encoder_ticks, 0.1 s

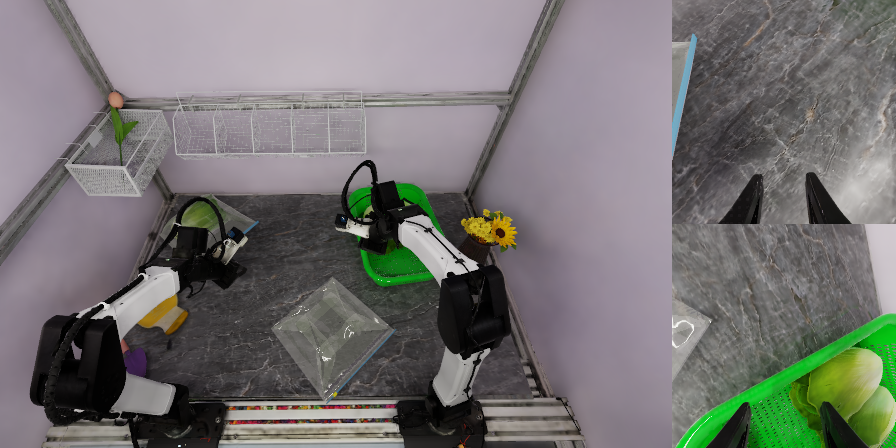R joints 17 102 84 -42 -11 -59, 420 -144 159, 41 33 -85, 91 -25 34, 51. L joints -6 83 51 -22 17 25, 356 213 116, 50 -36 -78, -59 -80 -1, 31. Camera -127 -65 894, 63 0 -77, -1 -100 -1
2241,3211,3004,1571,1924,1373,51,1977,2996,2624,1798,2243,2327,31

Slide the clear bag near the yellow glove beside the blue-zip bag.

2263,3213,3017,1523,1918,1303,47,2047,3072,2711,1759,2313,2404,31
